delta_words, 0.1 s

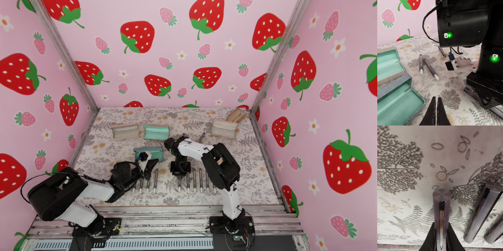R -22 868 371, -4 97 -22, 100 4 0, 13. L -146 780 416, 70 20 69, 70 -1 -71, 3. Camera 893, 2 76 65, 100 -3 0

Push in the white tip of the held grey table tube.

R right 8 down 10 near 1 tipright 2 close 13 L left 1 up 3 near 2 tipaway 1 tipright 1 open 1
